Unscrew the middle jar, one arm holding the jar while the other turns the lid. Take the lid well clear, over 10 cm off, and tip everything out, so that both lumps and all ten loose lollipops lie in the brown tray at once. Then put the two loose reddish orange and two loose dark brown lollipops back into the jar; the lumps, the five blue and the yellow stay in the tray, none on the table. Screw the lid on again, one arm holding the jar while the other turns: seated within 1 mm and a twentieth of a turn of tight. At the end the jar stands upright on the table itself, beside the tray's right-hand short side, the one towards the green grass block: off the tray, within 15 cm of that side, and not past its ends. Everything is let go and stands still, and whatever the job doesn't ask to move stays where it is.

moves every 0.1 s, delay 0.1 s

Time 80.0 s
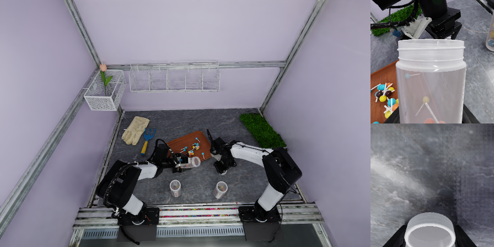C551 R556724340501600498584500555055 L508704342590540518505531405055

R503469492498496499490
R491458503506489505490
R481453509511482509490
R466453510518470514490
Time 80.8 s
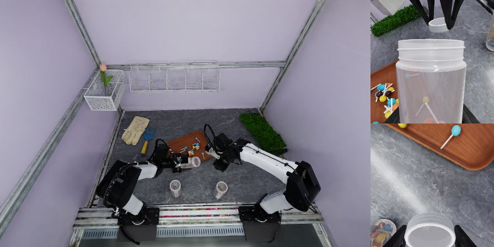C551 R545701340481597516556498583055 L508704342590540518505531405055

R446459497528453522490
R451464496526457520490
R455465496524461519490
R460469498522468518490
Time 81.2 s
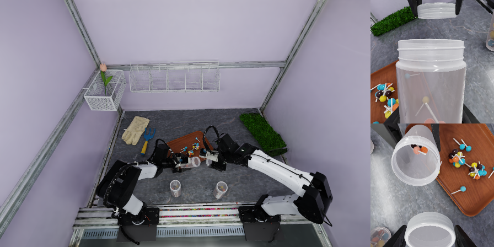C551 R532691338454586523519484597055 L508704342590540518505531405055

R463471500519473517490
R467481503515481514490
R469489505511486511490
R474498505507491507490
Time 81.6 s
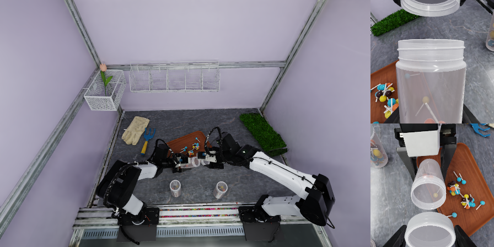C551 R524685338439576523500472596055 L508704342590540518505531405055

R477506504504494505490
R483509502502496503490
R487508501501497502490
R489504501502497503490
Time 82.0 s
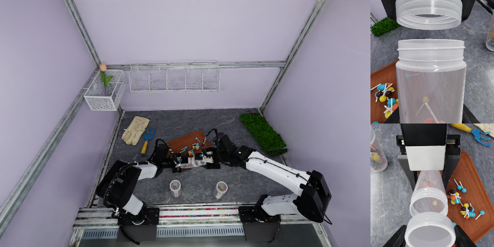C551 R520687338437575521496470595055 L508704342590540518505531405055

R490501502502498503490
R491499502502498503490
R491498502502498503490
R491499502502498503490
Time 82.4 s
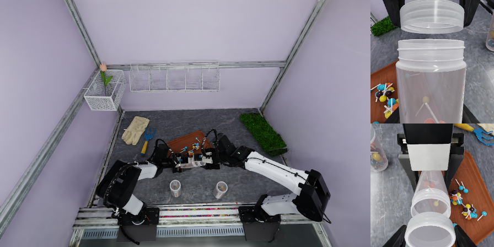C551 R520688338437575521496470595055 L508704342590540518505531405055

R491499502502498503490
R492499502502498503490
R495499501501498502490
R497499500
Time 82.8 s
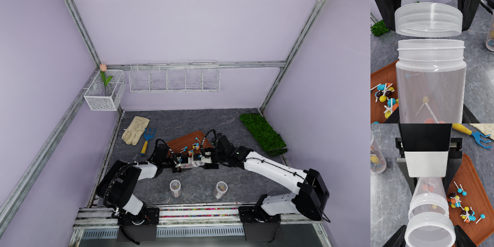C551 R518688338436574521495469595055 L508704342590540518505531405055

hold
hold
hold
hold
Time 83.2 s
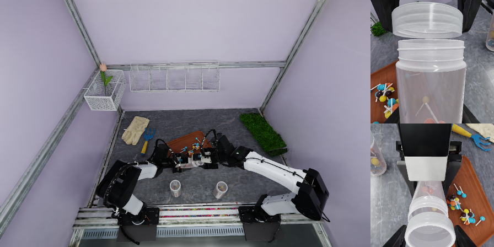C551 R518688338435573521495469595055 L508704342590540518505531405055

hold
R498499499500500501490
R496499498
R495499498
R496501499
R496502501
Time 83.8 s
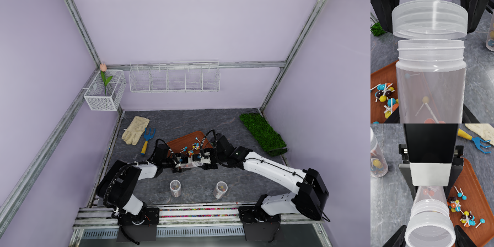C551 R517688338434572520494468595055 L508704342590540518505531405055

R496503502
R494505502497504501490
R493507503495506502490
R493507504490512504490
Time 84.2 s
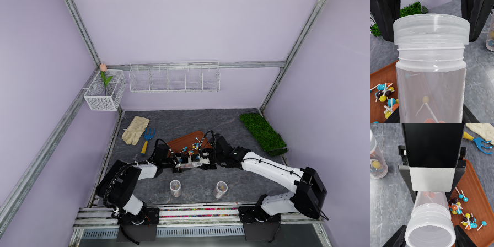C551 R515689338434572519494469595056 L508704342590540518505531405055

R493507504486516505490
R494506504482521507490
R494506504478524507490
R495504503475527509490 L502497500
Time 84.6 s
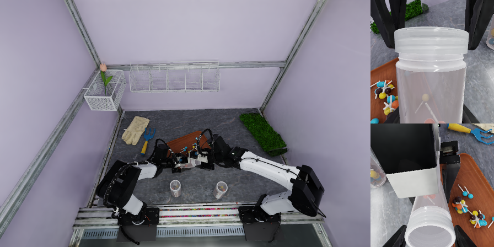C551 R514691339434572520508481598056 L507705342589541519506530405055

R496503503473530509490 L502496500
R497502502471532510490 L503496499
R498501502468534511490 L502496499
R499502502463539512490 L502497499
